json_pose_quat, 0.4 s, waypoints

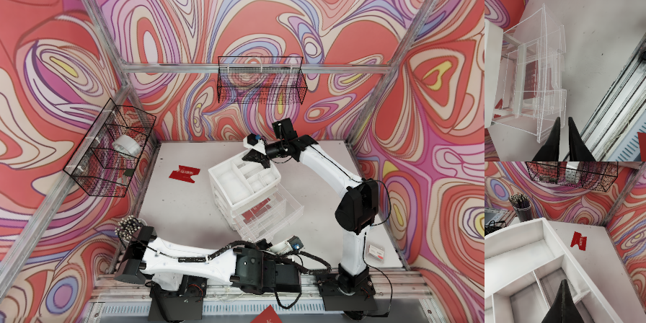R 390 58 269, 4 90 -44, 99 2 12, 0. L 76 -12 200, 61 -28 -74, -75 -51 -43, 10. Camera -123 75 879, 63 -1 -77, -1 -100 0
{"right": {"position": [0.390, 0.058, 0.269], "rotation": [0.338, -0.572, -0.628, -0.405], "gripper": 0.000}, "left": {"position": [0.076, -0.012, 0.200], "rotation": [0.045, -0.790, 0.495, -0.359], "gripper": 0.010}}

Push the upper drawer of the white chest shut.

{"right": {"position": [0.389, 0.053, 0.239], "rotation": [0.337, -0.602, -0.624, -0.368]}, "left": {"position": [0.111, -0.019, 0.191], "rotation": [0.085, -0.762, 0.516, -0.382], "gripper": 0.009}}
